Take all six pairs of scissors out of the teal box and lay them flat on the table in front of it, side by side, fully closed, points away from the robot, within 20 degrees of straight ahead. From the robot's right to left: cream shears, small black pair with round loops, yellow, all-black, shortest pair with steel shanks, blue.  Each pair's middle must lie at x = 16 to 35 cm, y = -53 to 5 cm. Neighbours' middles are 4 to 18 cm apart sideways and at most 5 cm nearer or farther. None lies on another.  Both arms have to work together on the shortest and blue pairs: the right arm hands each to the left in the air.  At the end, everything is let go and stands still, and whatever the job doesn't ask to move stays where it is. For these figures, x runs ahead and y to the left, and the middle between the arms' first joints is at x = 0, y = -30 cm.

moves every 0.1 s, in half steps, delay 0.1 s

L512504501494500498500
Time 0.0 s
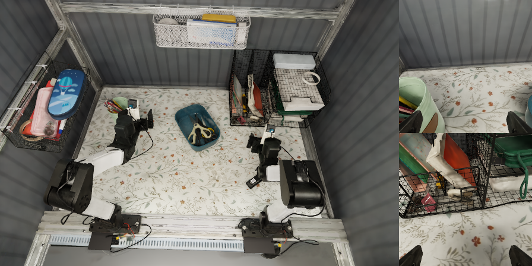C558 R573722387512538592599506485091 L433694404503521598600508495090

L526508501488500495500
L552516503471496487495
L580520506459494482495
L602536505445492477493
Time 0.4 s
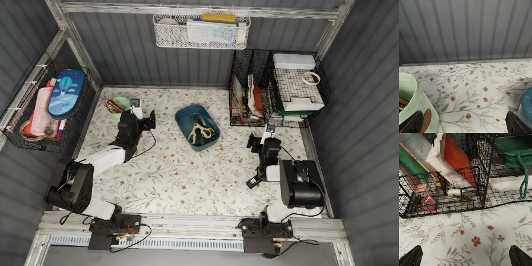C558 R573722387512538592599506485091 L438695405504528596600505494087

L606560499431488475495
L606580491421486476493
L603586483415486478495
L601586477413484478493
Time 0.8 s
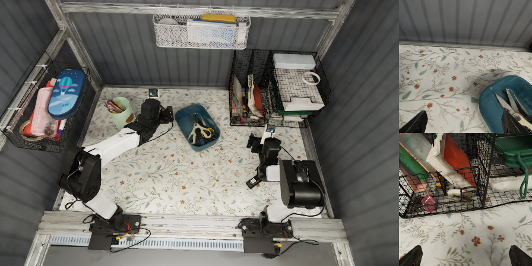C558 R573722387512538592599506485091 L459697409510552585599489495079

L603584471413486478495
L606582465413488476494
L608582459411490476500
L602574455415490478494
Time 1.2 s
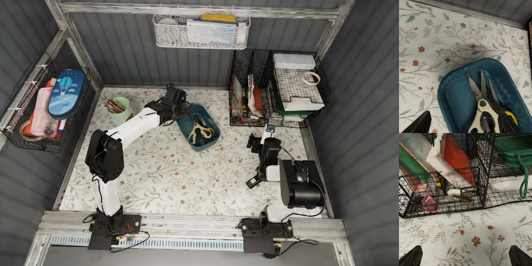C558 R573722387512538592599506485091 L479704411516577562597476505071

L592568451419492482500
L565558447431494487500
L543550446444494493500
L513540445458496500500
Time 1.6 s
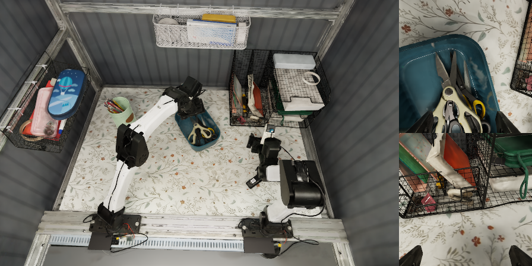C558 R573722387512538592599506485091 L496711412526589538593467516067

L500528454470498503500
L494520464480498505500
L499516476486500503500
L501516482490500502500
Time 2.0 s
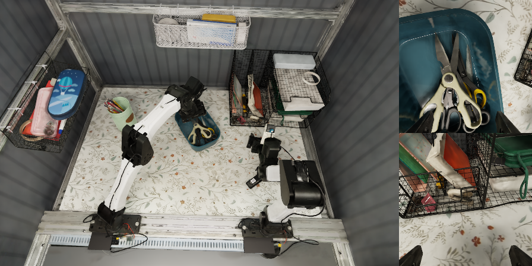C558 R573722387512538592599506485091 L496713408526593528592468521067

L501516484492500502500
L501514488494500502500
L502512490
L500512494
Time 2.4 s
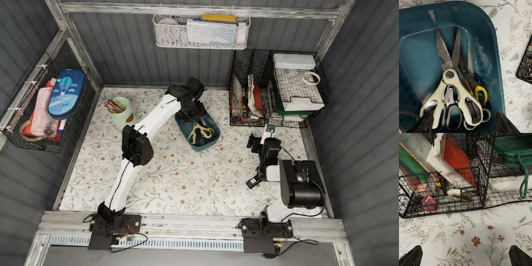C558 R573722387512538592599506485091 L496713406525593526592469522067

L498510496
L496510498
L498508498
L498502502
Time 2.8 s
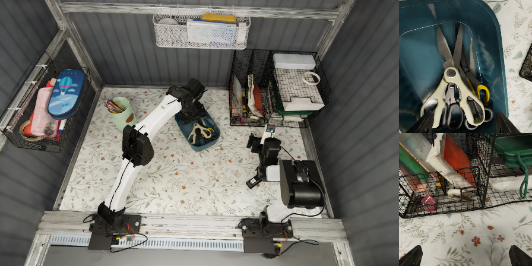C558 R573722387512538592599506485091 L496715405525594524593470522067

L500496504
L500496504
L500496504
L500496504
L500496504
L500496504
L500496502
L500496502
L500496502
hold
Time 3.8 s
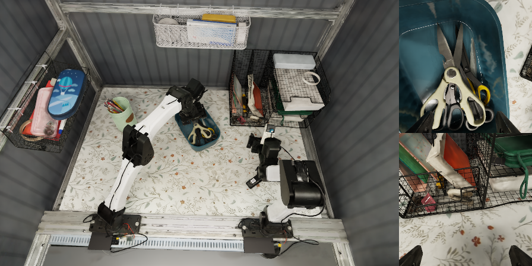C558 R573722387512538592599506485091 L496715405525594524593470522067

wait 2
L500504502498500500500
L500512502494500500500
L500528504490500500500
L500546502486500501500
L498562496484500503500
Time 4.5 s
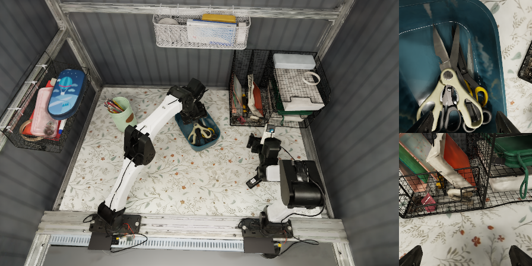C558 R573722387512538592599506485091 L498716406526594523593469522067

L496566494486500503500
L494558498492500500500
L496554500
L498540506
